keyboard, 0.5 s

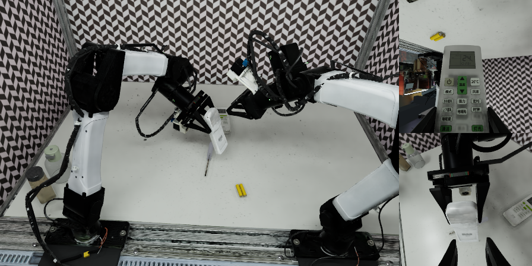R 93 486 661, -73 58 36, 48 7 87, 29. L 37 554 675, 76 52 -39, 47 -2 88, 53. Camera 707, 0 66 75, 100 0 0

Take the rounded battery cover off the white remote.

R> a8 f7 w3 q1 x1 L> d3 r3 k5 q2 l5 x40
